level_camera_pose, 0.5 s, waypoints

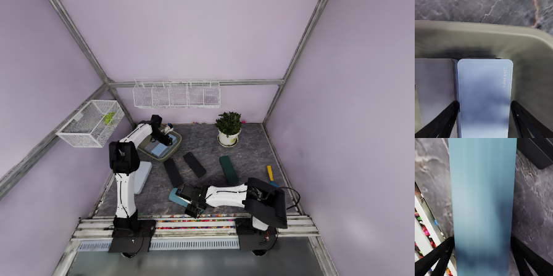R -81 780 167, -29 95 11, 35 0 94, 89. L -307 737 571, 16 95 25, 85 -1 -52, 80. Camera 794, 0 77 63, 100 0 0
R480695292471595511535500594089 L423684393516595525585499448080

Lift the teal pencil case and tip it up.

R478694292469594511535500594089
